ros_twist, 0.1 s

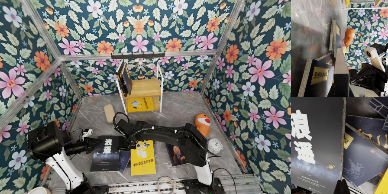R 190 135 101, -6 48 -87, 5 -87 -49, 0. L 253 278 79, 31 -93 -20, 6 -19 98, 12. Camera -99 0 821, 70 -3 -71, -6 -100 -2

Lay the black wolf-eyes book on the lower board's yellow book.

right_twist: {linear: {x: -0.010, y: -0.017, z: -0.020}, angular: {x: -0.10, y: 0.05, z: 0.01}}
right_gripper: {position: 0.000}
left_twist: {linear: {x: 0.000, y: 0.000, z: 0.000}, angular: {x: 0.00, y: 0.00, z: 0.00}}
left_gripper: {position: 0.000}
